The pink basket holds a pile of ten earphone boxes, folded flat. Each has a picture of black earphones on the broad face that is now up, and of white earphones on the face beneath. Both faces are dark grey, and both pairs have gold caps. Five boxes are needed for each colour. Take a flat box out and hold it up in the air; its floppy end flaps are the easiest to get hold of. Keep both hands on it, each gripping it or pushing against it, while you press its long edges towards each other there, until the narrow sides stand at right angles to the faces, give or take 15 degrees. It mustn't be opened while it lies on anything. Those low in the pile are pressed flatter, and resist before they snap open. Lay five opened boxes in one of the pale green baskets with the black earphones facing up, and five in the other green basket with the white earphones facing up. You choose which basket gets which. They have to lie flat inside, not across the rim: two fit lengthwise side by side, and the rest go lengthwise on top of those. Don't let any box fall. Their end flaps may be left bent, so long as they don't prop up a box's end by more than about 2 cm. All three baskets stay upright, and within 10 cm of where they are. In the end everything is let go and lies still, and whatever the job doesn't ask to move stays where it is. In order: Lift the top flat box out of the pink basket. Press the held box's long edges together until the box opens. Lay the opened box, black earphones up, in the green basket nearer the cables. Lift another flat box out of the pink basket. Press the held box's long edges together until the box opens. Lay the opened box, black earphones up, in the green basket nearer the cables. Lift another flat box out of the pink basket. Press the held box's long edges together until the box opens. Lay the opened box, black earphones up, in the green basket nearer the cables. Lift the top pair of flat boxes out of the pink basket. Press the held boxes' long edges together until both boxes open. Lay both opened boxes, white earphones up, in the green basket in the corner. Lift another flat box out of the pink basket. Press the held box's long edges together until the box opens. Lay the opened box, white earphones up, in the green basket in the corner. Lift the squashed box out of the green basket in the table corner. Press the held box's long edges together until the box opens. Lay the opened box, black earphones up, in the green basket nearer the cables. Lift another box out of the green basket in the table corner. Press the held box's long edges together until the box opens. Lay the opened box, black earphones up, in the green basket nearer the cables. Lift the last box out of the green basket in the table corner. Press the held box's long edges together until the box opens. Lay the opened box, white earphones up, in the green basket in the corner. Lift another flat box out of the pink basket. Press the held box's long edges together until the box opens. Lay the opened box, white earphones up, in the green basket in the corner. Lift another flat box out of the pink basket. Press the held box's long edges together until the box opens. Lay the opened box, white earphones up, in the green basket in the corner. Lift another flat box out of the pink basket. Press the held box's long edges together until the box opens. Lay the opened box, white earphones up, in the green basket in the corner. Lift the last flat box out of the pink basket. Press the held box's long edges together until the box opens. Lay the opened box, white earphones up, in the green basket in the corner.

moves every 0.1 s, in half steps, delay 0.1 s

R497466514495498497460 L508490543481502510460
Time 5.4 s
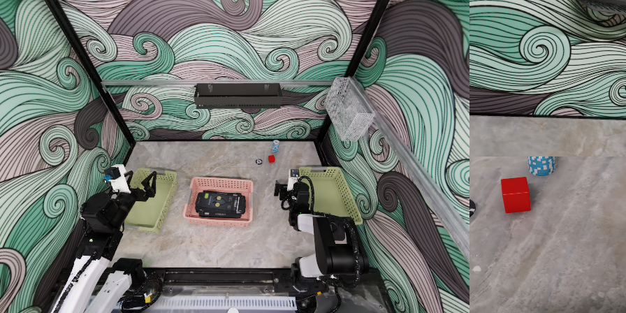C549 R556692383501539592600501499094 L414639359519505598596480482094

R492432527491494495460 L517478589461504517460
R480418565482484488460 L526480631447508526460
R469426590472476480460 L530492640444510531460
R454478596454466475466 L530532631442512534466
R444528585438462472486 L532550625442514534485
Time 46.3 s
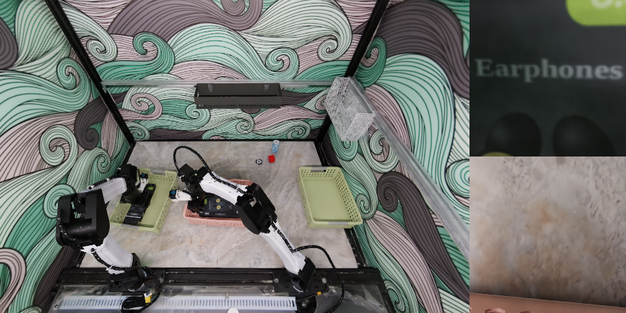C549 R447708359471596500499500600052 L381714367484597518597519487081

R500492496
R500492496
R500492496
R500492496
R500492496
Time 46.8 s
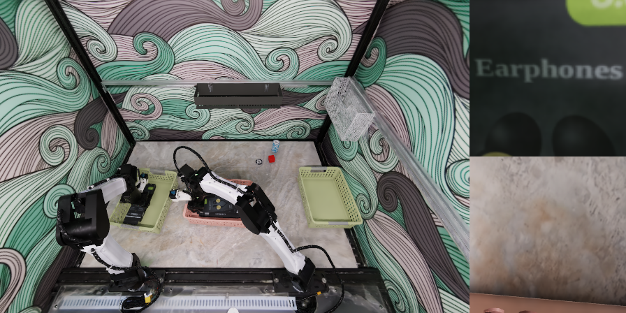C549 R447709359472596500500500600052 L381714367484597518597519487081

R499490497
R499490497
R500490500
R500492500
R500494500
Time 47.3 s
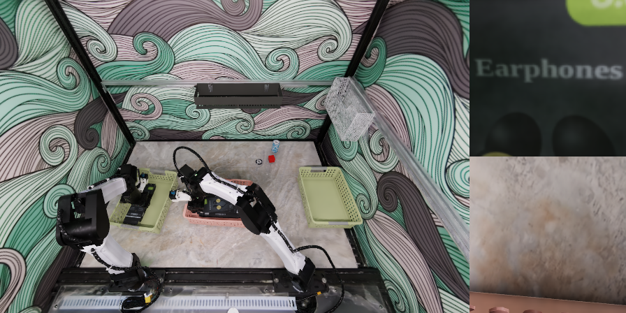C549 R447708358472596500500500600052 L381714367484597518597519487081

R500496500499500502532
R500500500500500500532
R500502500500500500517
R500500500
hold
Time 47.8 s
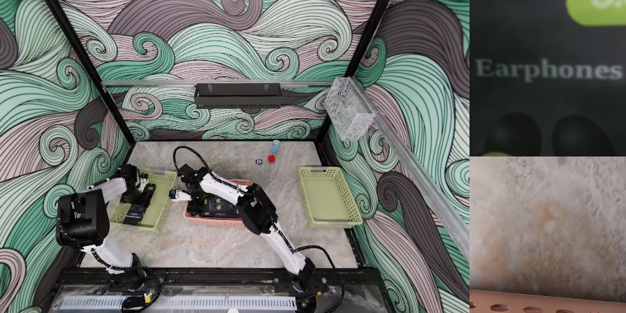C549 R447707358471596500500499600083 L381714367484597518597519487081

hold
R504466502
R506434501
R535406508499502497500
R563390514499504497500
R610394515499508490500
R646406521496510486500
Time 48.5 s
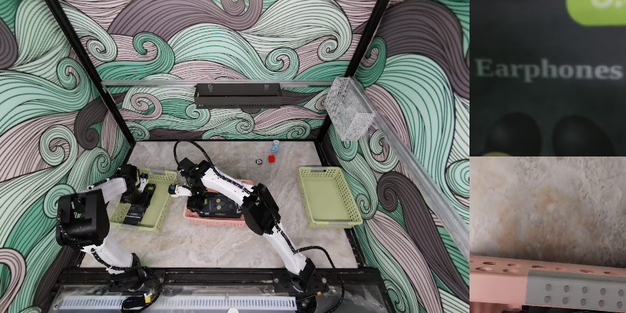C549 R451695358472596501501499600083 L381714367484597518597519487081

R665422520495510481500
R670436514492508477500
R615468502492504482500
R566494493493498484500
R526514489492494489500
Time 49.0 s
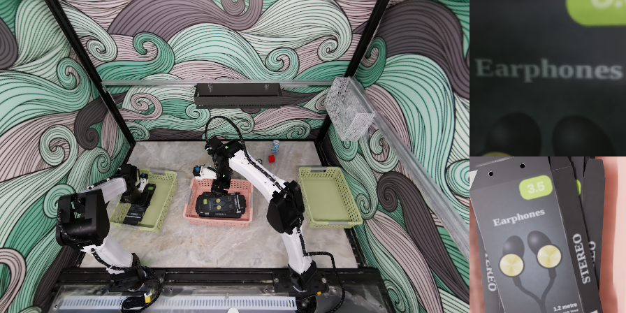C549 R478677364476597504511499599083 L381714367484597518597519487081

R509520489493494492500
R507520492495494493500
R505520496495496493500
R504516497497496494500
R501514498
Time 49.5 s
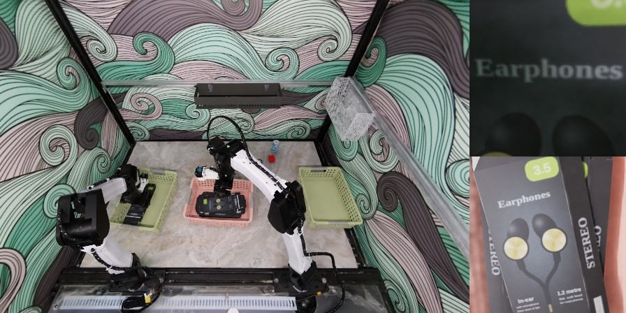C549 R480677363479598502509500600083 L381714367484597518597519487081

R499514502
R498514504
R498510504
R498504504
hold
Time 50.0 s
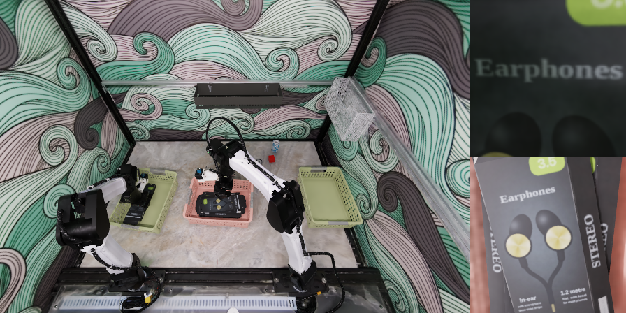C549 R480679363481598500508501600083 L381714367484597518597519487081

R499494502
R499494502
R499496502
R499496502
R499496502
R499496502
R499496502
R499496502
hold
R466514495501490507500
R435532489499478513500
R408550481499466518500
R391564478497460521500
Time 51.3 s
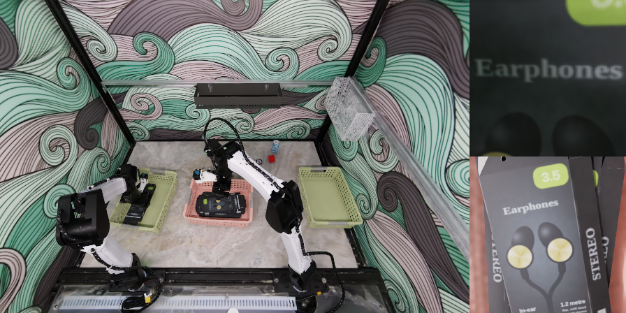C549 R476680362479598501503500600083 L381714367484597518597519487081

R421552486496472516500
R454532493496484511500
R479512500498492508500
R488504500499496506500
R491504500497496505500
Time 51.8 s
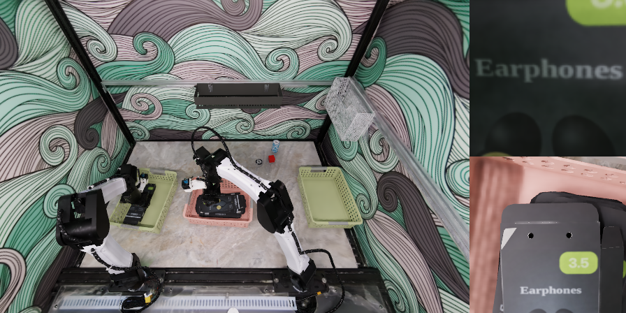C549 R465687359473596496489501599083 L381714367484597518597519487081

R494504499497498505500
R494506499
R497506501
R501508498
R503508499
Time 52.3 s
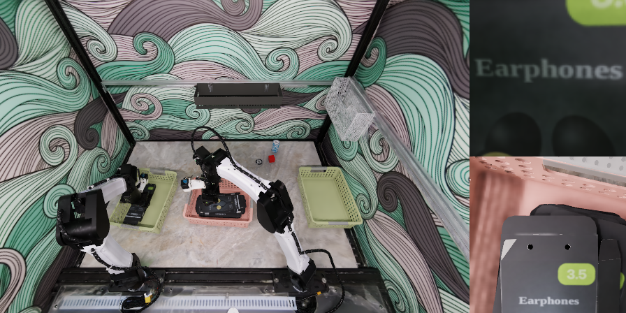C549 R463686359470595496487501599083 L381714367484597518597519487081

R505508498
R505508498
R505508498
R503504499
hold
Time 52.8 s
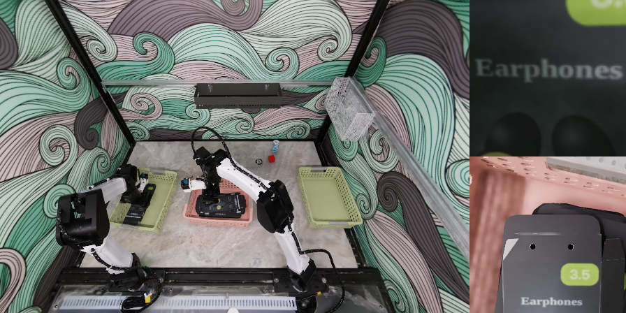C549 R464687359471595495487502599083 L381714367484597518597519487081

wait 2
R458528497503500499500
R415554496507500499500
R407578499507502499500
R413582496508502502500
R449558501509504505500
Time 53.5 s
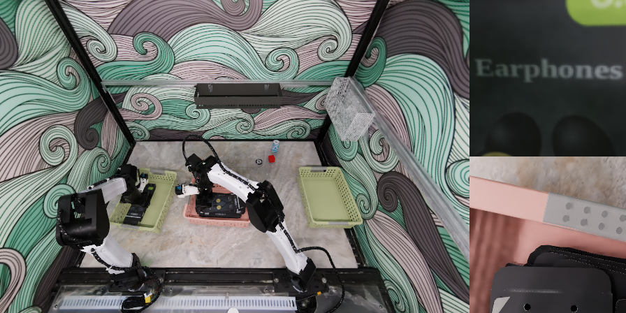C549 R455698357473596493486503599083 L381714367484597518597519487081

R473540512511506506500
R490528518509506505500
R493520517510504503500
R494512515508504502500
R498508512508504502500
